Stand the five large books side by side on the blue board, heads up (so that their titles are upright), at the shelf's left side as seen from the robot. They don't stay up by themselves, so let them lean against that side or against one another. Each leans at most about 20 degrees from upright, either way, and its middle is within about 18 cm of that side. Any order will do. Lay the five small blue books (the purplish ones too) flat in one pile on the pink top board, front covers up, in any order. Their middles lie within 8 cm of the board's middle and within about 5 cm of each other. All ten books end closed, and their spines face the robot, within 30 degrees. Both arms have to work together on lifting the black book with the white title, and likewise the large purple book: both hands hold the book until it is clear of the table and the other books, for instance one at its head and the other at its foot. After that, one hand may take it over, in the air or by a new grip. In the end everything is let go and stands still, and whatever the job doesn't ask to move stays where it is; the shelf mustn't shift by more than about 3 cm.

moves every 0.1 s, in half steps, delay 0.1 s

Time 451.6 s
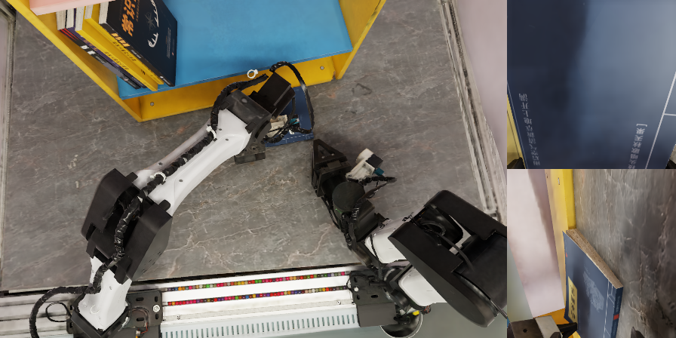C580 R537682294473536589508593464044 L495687304490597523519525405086

L505456526513500495500
L505456526513500495500
L505460526513500493500
L505466526513500493500
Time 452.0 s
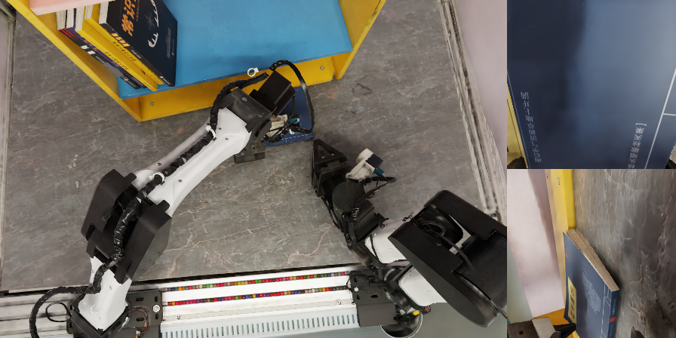C580 R537682294473536589508593464044 L495686304490597523518524405086

L507468523513498493500
L505468524513498493500
L505472524513498493500
L504478522511498496500
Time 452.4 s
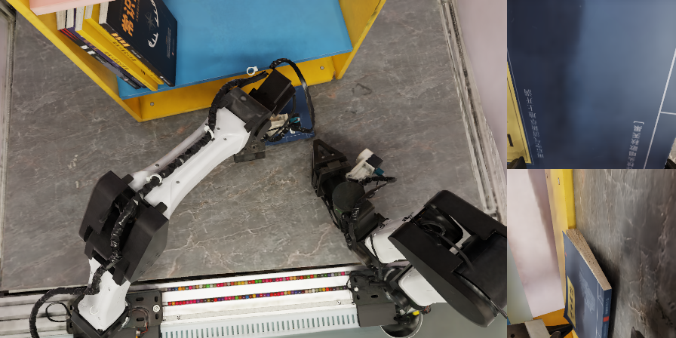C580 R537682294473536589508593464044 L495684304491597524518525405086

L502488520510498498500
L502494520508498498500
L501496518508498498500
L501496518508498498500
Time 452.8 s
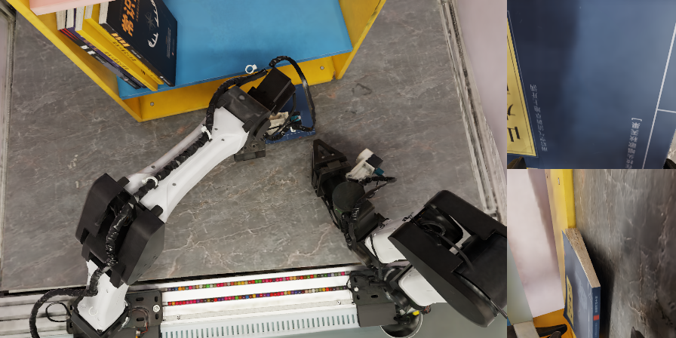C580 R537682294473536589508593464044 L495682304492597525518526405087

L501496518508498498500
L501498518508498498500
L501498518508498498500
L501498518508498498500
L501496518508498498500
L501496518508498498500
L501498518508498498500
L501498518508498498500
R491508514 L501498518508498498500
R479516529 L501498518508498498500
R470516536 L501498518508498498500
R468506535 L501498518508498498500
R479500520 L501498518508498498500
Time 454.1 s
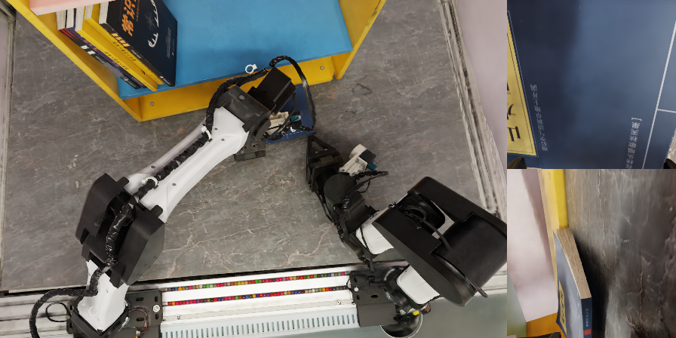C580 R533685298473538589509593463044 L495682304492597525518526405087

R487502517 L501498518508498498500
R491502518 L501498518508498498500
R495502515 L501498518508498498500
R497504515 L501498518508498498500
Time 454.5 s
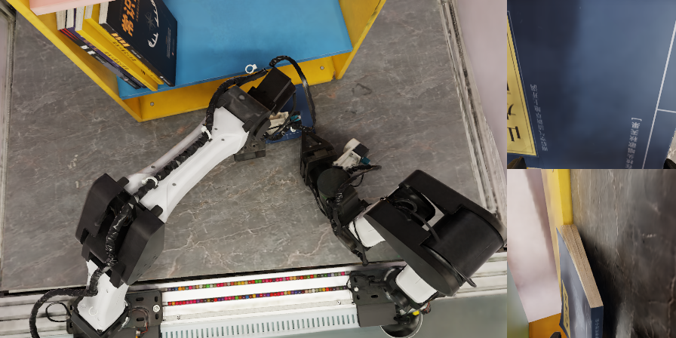C580 R530684301472536589508593465044 L495682304492597525518526405087

R499504515 L501498518508498498500
R498506511 L501498518508498498500
R499504515 L501498518508498498500
R499506515 L501498518508498498500
